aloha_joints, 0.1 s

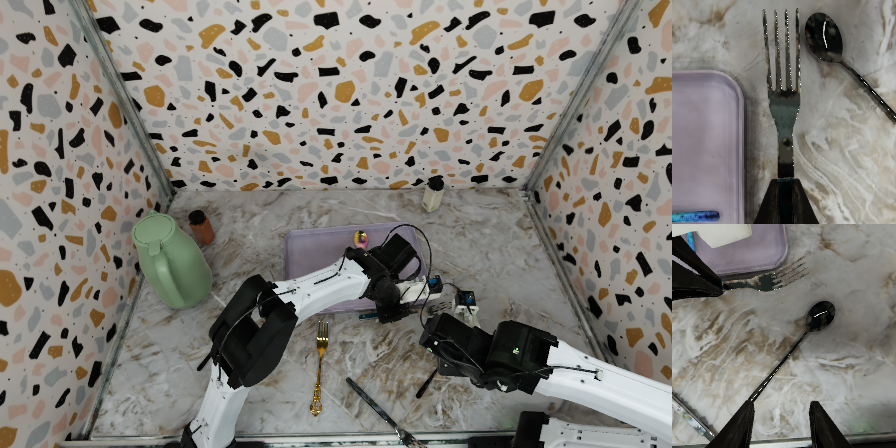R joints 59 62 51 -66 25 61, 162 -174 143, 46 -5 -89, -8 -100 1, 39. L joints -49 120 93 -40 17 32, 283 -97 75, 3 -47 -88, -100 -9 2, 11. Camera -111 68 875, 64 -2 -77, -2 -100 0
[-0.853, 2.090, 1.617, -0.693, 0.293, 0.552, 0.11, 1.021, 1.080, 0.885, -1.160, 0.429, 1.058, 0.41]

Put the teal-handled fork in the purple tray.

[-0.851, 2.095, 1.618, -0.683, 0.284, 0.549, 0.00, 1.021, 1.080, 0.885, -1.160, 0.429, 1.058, 0.42]
